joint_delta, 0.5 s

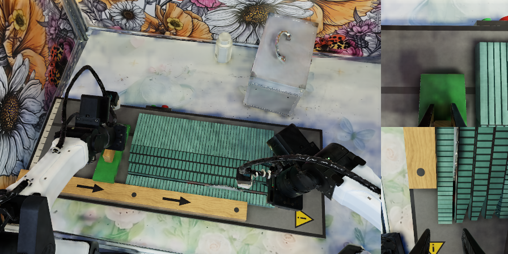R joints 38 74 57 -63 -10 -44, 171 -135 134, 3 24 -97, 99 -13 0, 38. L joints -4 85 47 -24 1 2, 342 274 79, 48 -6 -87, -12 -99 0, 19. Camera -37 37 896, 45 3 -89, 3 -100 -2

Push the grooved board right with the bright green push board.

R500500500500500500499 L494474486468509493481
